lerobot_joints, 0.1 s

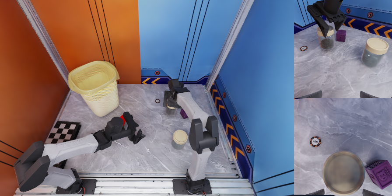R joints 12 109 93 -46 9 16, 433 -233 112, 50 -7 -86, -13 -99 0, 74. L joints -49 82 44 15 10 3, 253 -29 130, 46 -80 -38, -86 -51 2, 74. Camera -126 -67 881, 64 0 -77, 0 -100 0
{"right_j1.pos": 11.6, "right_j2.pos": 108.8, "right_j3.pos": 93.4, "right_j4.pos": -45.7, "right_j5.pos": 9.5, "right_j6.pos": 16.4, "right_grip.pos": 100, "left_j1.pos": -48.9, "left_j2.pos": 81.7, "left_j3.pos": 43.9, "left_j4.pos": 15.2, "left_j5.pos": 10.0, "left_j6.pos": 3.0, "left_grip.pos": 100}

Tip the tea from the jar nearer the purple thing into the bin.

{"right_j1.pos": 11.6, "right_j2.pos": 108.8, "right_j3.pos": 93.4, "right_j4.pos": -45.7, "right_j5.pos": 9.5, "right_j6.pos": 16.4, "right_grip.pos": 100, "left_j1.pos": -48.7, "left_j2.pos": 81.3, "left_j3.pos": 43.8, "left_j4.pos": 21.0, "left_j5.pos": 10.2, "left_j6.pos": 3.1, "left_grip.pos": 100}
